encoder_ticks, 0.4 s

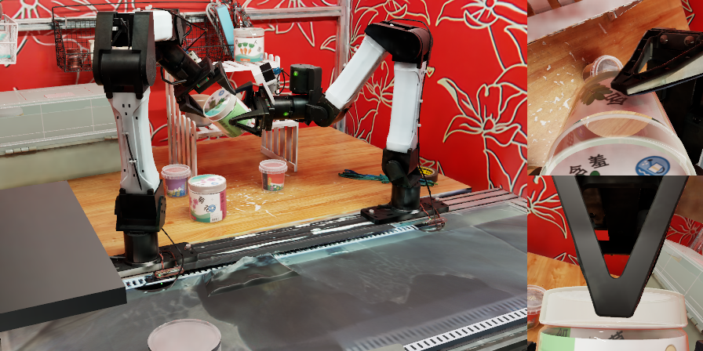R joints 36 88 32 57 -46 -20, 252 18 219, 17 99 3, 91 -17 37, 90. L joints -31 81 78 -55 32 -18, 251 53 240, 12 -69 -71, -40 -69 60, 83. Camera -1078 549 550, 86 -40 -33, -42 -91 0
2453,3046,2418,2702,1529,1815,90,1699,2974,2937,1428,2410,1839,83

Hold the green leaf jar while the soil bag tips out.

2509,2758,2324,2394,1772,1761,91,1658,3014,2999,1367,2328,1433,70
